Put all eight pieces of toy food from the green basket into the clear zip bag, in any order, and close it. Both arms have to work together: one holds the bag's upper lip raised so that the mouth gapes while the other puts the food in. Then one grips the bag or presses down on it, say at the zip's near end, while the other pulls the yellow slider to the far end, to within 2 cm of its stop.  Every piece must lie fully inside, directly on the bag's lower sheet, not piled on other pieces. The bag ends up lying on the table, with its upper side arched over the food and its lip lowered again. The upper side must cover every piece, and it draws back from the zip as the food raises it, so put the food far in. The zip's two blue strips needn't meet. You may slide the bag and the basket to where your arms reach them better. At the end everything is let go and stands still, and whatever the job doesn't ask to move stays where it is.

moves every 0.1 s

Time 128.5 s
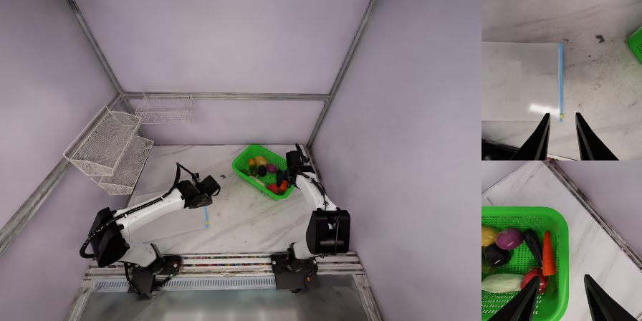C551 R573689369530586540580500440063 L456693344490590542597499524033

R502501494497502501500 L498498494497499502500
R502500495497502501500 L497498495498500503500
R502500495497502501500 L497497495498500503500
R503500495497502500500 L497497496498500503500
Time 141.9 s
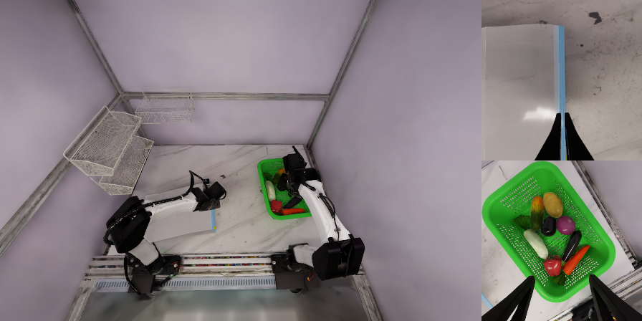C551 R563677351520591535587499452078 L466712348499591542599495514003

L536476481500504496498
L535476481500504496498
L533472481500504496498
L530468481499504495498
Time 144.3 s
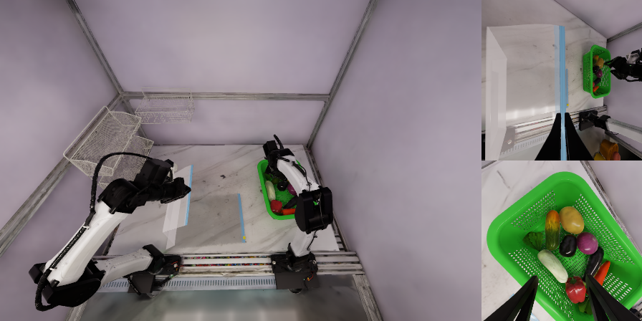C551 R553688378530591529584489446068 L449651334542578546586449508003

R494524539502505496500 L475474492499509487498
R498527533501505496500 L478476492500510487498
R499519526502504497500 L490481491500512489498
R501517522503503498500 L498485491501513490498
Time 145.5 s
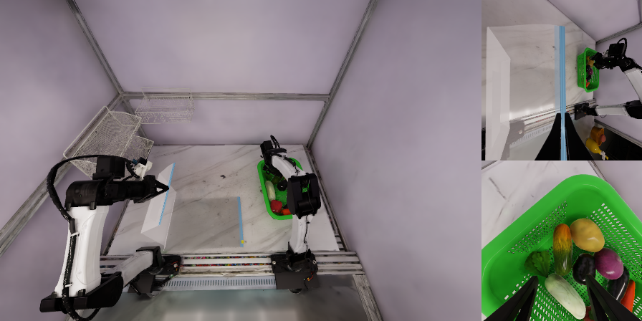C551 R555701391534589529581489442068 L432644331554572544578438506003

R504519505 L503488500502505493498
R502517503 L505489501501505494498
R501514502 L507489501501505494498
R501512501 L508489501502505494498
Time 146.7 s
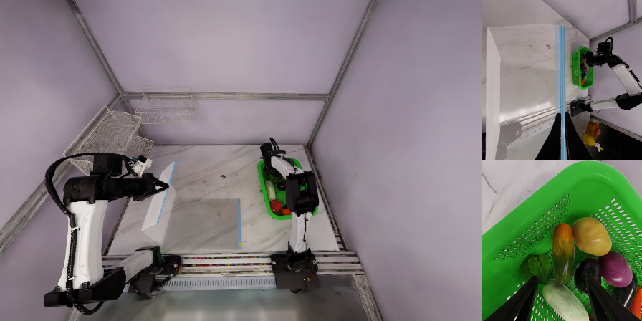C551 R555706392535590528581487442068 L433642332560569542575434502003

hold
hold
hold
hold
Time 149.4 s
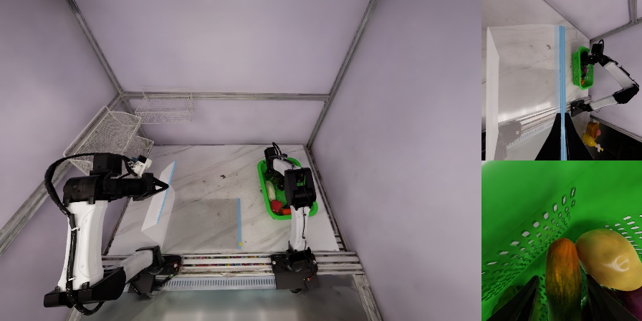C551 R562720398536589529580486442063 L433642332559569542575434503003

R497508499499500502486
R497508499499500502486
R497507500499500502486
R497506501499500502486
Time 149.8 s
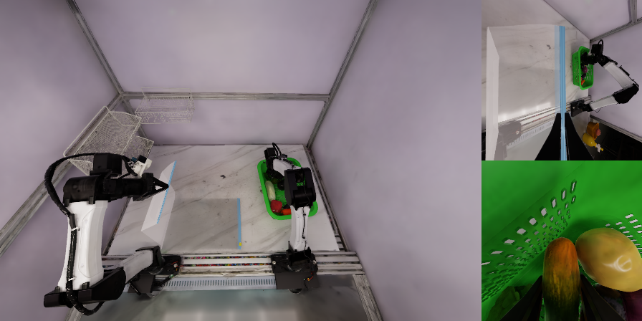C551 R562721397537589528580486442047 L433642332559569542575434503003

R497505501499500502486
R497504501499500501486
R497504501499500501486
R497504501500499501493
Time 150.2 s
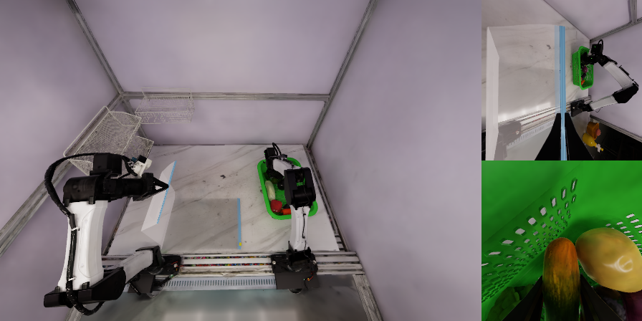C551 R562721398537589528580486442045 L433642332559569542575434503003

R497504500500499501493
R498504499499500501493
R497504499
R498503499
R498503499
R498503499
R498503499
R498503499
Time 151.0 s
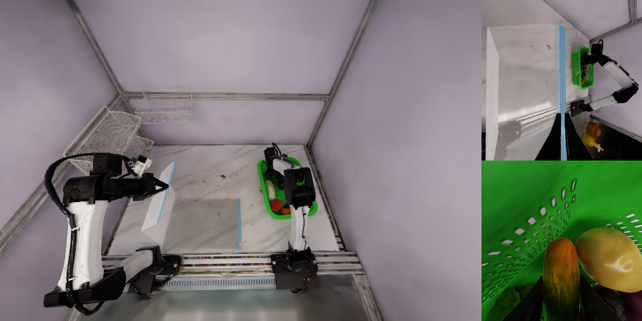C551 R562721398536589528580486442045 L433642332559569542575434503003

R499503498
R499503498
R499503498
R499503498
R499503498
R499503498
R499490498
R499478498
R499458498
R500439498
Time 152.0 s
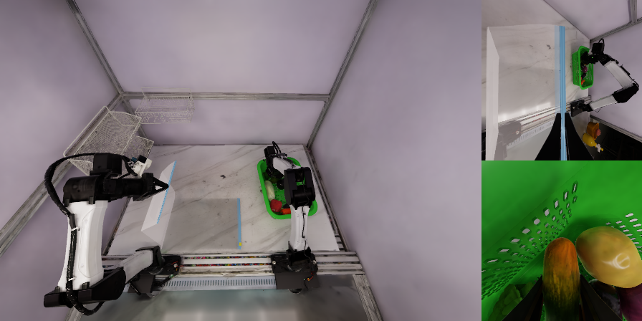C551 R561718398534590526580486442045 L433642332559569542575434503003

R502420499
R504408496502500498490
R505424493503500498490
R499425486503496498490
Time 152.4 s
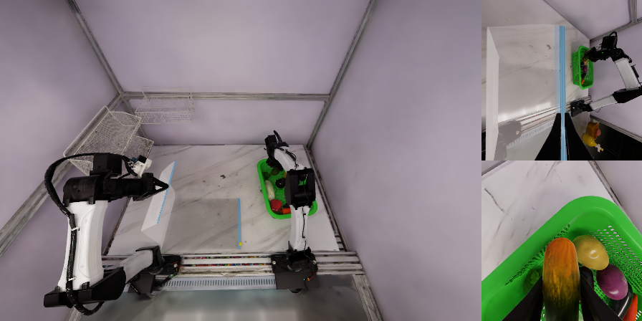C551 R560702401533591526581487443045 L433642332559569542575434503003

R492425480502493498490
R479432476503487498490
R469441474505481498490
R472454473505482498490
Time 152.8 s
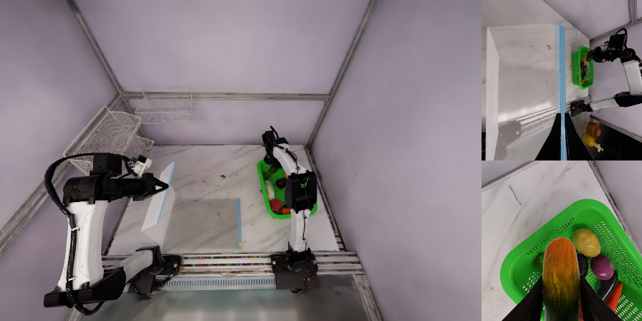C551 R552692396529591529587488452045 L433642332559569542575434503003

R473466474504481498490
R473472478505480499490
R479474482506483499490
R473469484508482500490
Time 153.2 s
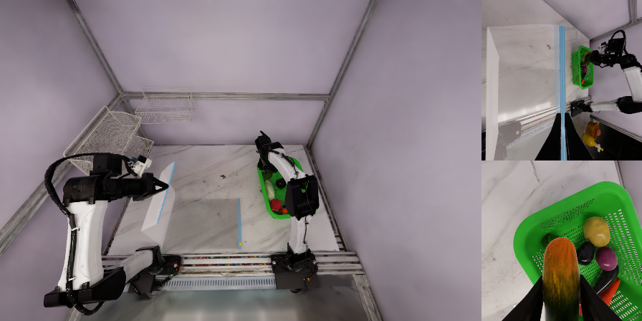C551 R543692389523593530594487469045 L433642332559569542575434502003

R468466485509480501490
R474467487509483501490
R472469485509482501490
R471470484509481501490
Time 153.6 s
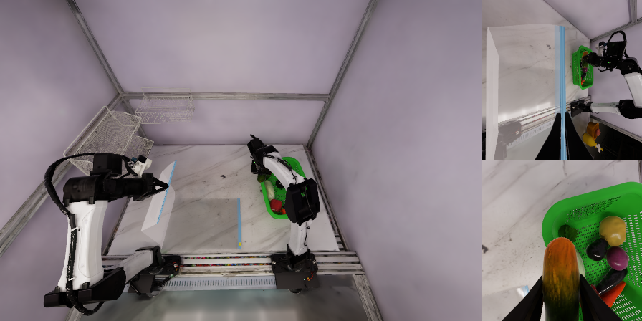C551 R532691384515593534598489486045 L433642332559569542575434502003

R476471486509483501490
R472470485509481502490
R469470485509480502490
R475470487509483502490
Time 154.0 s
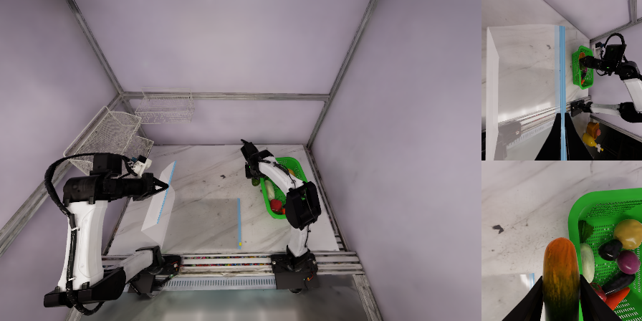C551 R521691379507593535599491505045 L433642332559569542575434502003

R471472485509482502490
R470473484509480503490
R476473486509483502490
R472474485509482503490
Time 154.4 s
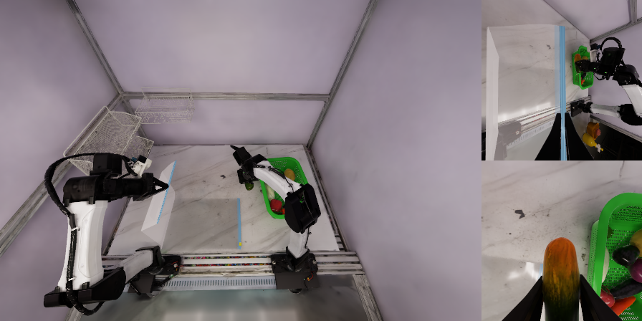C551 R511692373499593536597492522045 L433642332559569542575434502003

R470475485509481504490
R475476488509483504490
R472477487508481504490
R469478486509480504490
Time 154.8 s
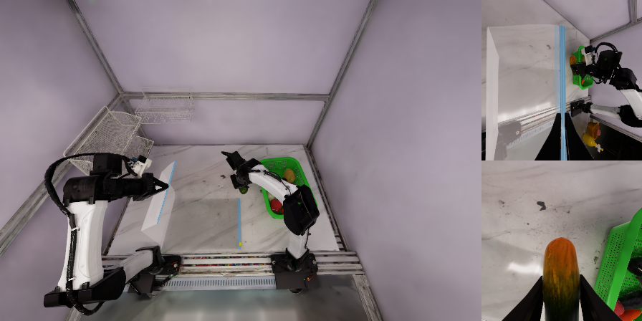C551 R501693368491593535592494539045 L433642332559569542575434502003

R473477488509483504490
R470481486508481504490
R468482486507480504490
R474483490507483504490
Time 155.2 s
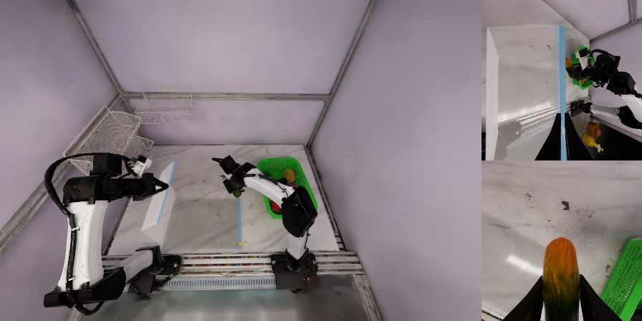C551 R491694363483593533583496555045 L433642332559569542575434502003

R470487487507482504490
R467491486506480504490
R472493489506483503490
R469495487505481502490
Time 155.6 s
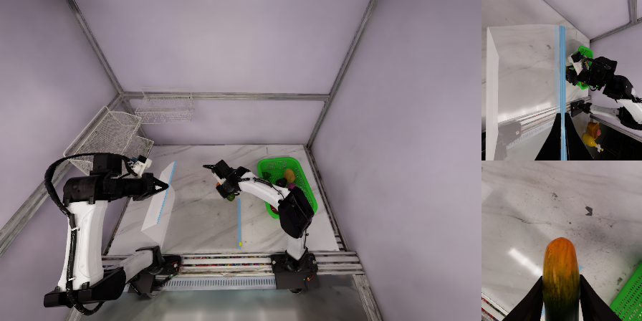C551 R482695357475592529572498569045 L433642332559569542575434502003

R466495487505480503490
R470491490505482503490
R465488490506481505490
R461484490506480506490
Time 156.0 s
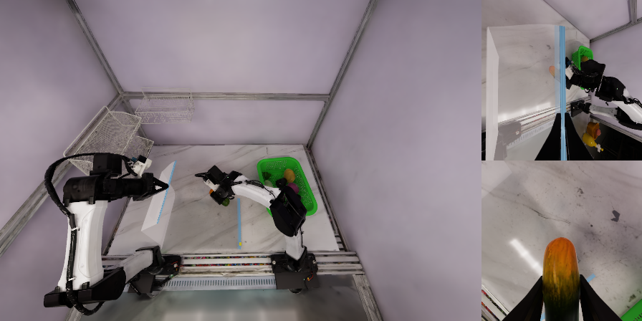C551 R473701352471593522559499581045 L433642332559569542575434502003

R465481493507482506490
R462484490506481506490
R462486488506479505490
R466485491506482505490
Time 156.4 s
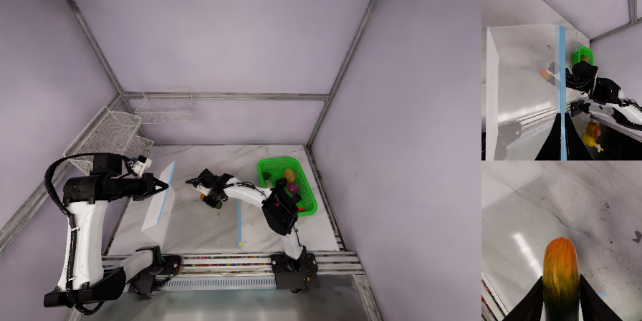C551 R463703347466593516544501590045 L433642332559569542575434502003

R464485489505481506490
R462486487504479506490
R467484490505482506490
R465486486504480505490
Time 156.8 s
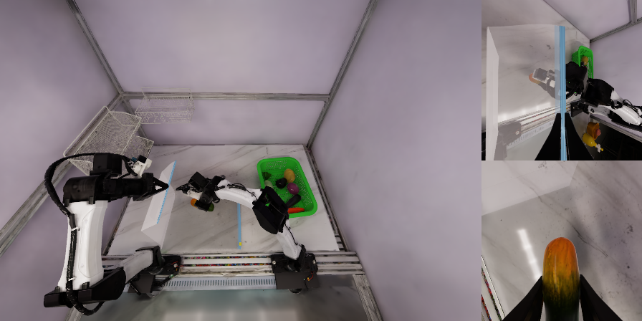C551 R452706342462592509527502596045 L433642332559569542575434502003

R465488483504479504490
R468485487504481504490
R470493486503482504490
R472499486502483503490
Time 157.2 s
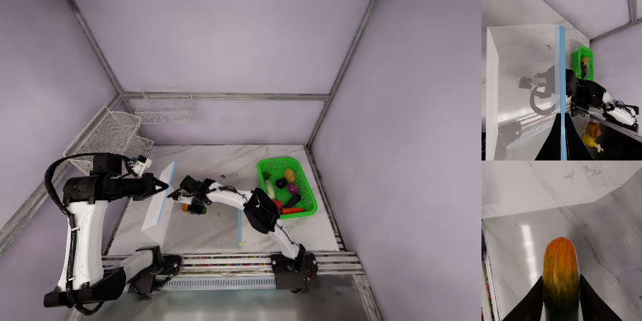C551 R441709338459591502511502599045 L433642332559569542575434502003

R471501488502484503490
R477505491503488503490
R485503494503492503490
R490499498503496503490
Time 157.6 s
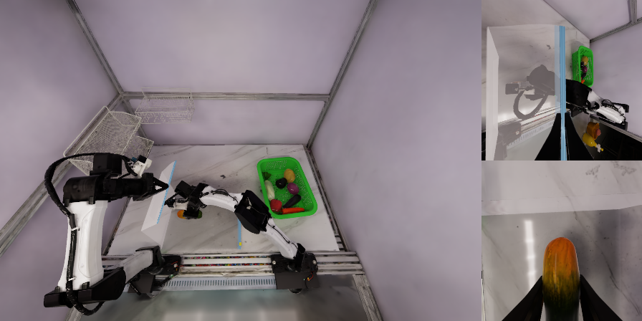C551 R436717335460592497501504600045 L433642332559569542575434502003

R489496502504497505490
R491492503504498505490
R492491502504498505490
R494492501504498504490
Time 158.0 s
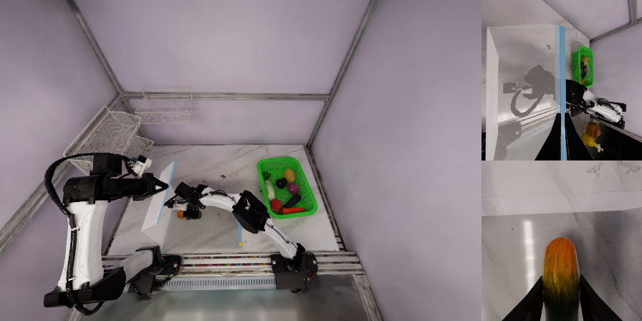C551 R434720335459591497501504600045 L433642332559569542575434502003

R495494500503498503490
R496496500503498503490
R497498500503498503490
R498501499503498502490
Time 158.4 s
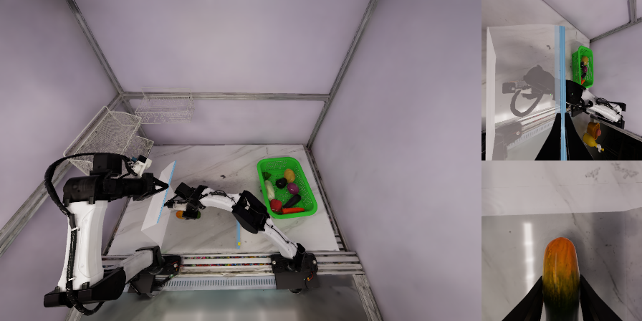C551 R433720336457590498501502600045 L433642332559569542575434502003

R500500498502498501490
R503500497502498499514
R504500496501498499511
R505500496501498498508
